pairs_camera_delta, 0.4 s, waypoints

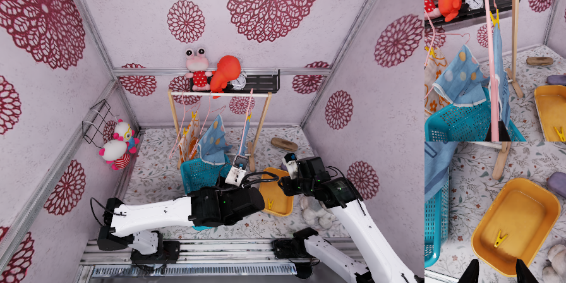R 295 170 716, -18 15 97, 97 -13 20, 37. L 79 104 611, 23 -49 84, 95 29 -9, 3. Camera 896, 0 -64 -76

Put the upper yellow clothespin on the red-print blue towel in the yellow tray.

R: position x=-6 y=-104 z=-43 rotation rx=+26.5 ry=-8.7 rz=-2.6 grip=+1 | L: rotation rx=+0.1 ry=+0.0 rz=-0.1 grip=-3
